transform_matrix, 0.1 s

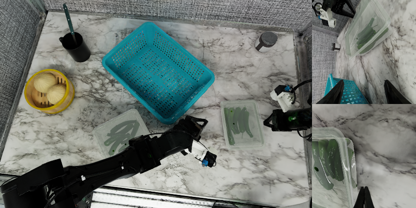R 328 -377 58, 6 30 -95, 14 -95 -29, 0. L 272 -136 98, 47 -72 -51, -62 14 -77, 65. Camera 148 -3 756, 28 3 -96, 11 -99 0
right matrix: 0.989 0.135 0.055 0.328 0.113 -0.948 0.298 -0.377 0.093 -0.289 -0.953 0.058; gripper: 0.000
left matrix: -0.629 -0.620 0.470 0.272 -0.677 0.139 -0.723 -0.136 0.383 -0.773 -0.507 0.098; gripper: 0.065

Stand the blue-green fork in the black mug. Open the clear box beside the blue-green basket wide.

right matrix: 0.989 0.135 0.054 0.328 0.113 -0.947 0.300 -0.376 0.092 -0.290 -0.953 0.058
left matrix: -0.660 -0.613 0.435 0.276 -0.666 0.208 -0.716 -0.175 0.348 -0.763 -0.545 0.052
